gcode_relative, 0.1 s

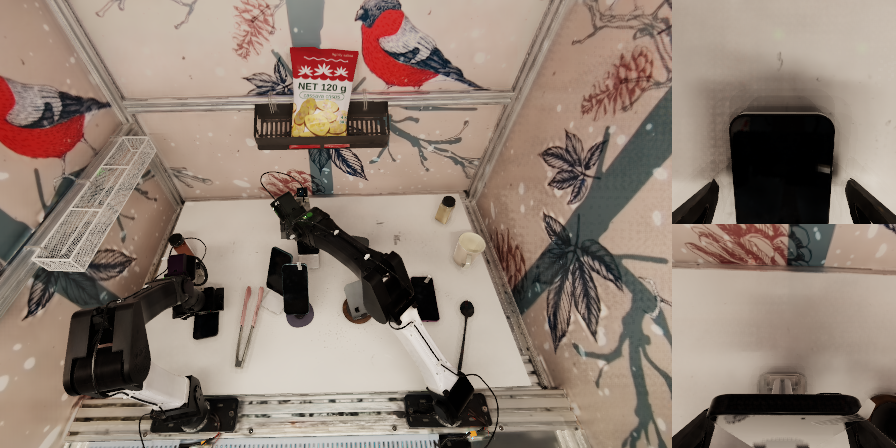R 494 51 137, 67 3 -74, 3 -100 -1, 91. L 284 354 23, 27 6 -96, 17 -99 -1, 91. Camera -120 -48 902, 63 0 -78, -2 -100 -2

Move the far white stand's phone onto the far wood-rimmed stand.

T1 G91 G1 X0.0 Y0.0 Z0.0 A0.0 B0.0 C0.0 S92.0
T2 G91 G1 X0.0 Y0.0 Z0.0 A0.0 B0.0 C0.0 S92.0
